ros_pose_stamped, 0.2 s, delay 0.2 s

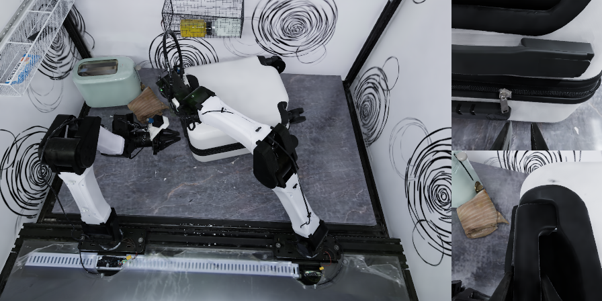R 424 106 200, 71 19 -68, 27 -96 0, 28. L 353 141 88, 29 -93 -23, -95 -30 0, 20. Camera -176 -43 894, 51 0 -86, 3 -100 2
right_pose: {position: {x: 0.4236, y: 0.1063, z: 0.1997}, orientation: {x: -0.908, y: -0.125, z: -0.396, w: 0.052}}
right_gripper: {position: 0.0283}
left_pose: {position: {x: 0.3530, y: 0.1408, z: 0.0884}, orientation: {x: 0.632, y: -0.466, z: 0.499, w: 0.367}}
left_gripper: {position: 0.0204}

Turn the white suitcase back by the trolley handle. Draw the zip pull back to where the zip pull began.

right_pose: {position: {x: 0.4009, y: 0.0832, z: 0.1909}, orientation: {x: -0.917, y: -0.136, z: -0.372, w: 0.051}}
right_gripper: {position: 0.0181}
left_pose: {position: {x: 0.3314, y: 0.1237, z: 0.0869}, orientation: {x: 0.646, y: -0.449, z: 0.500, w: 0.363}}
left_gripper: {position: 0.0200}
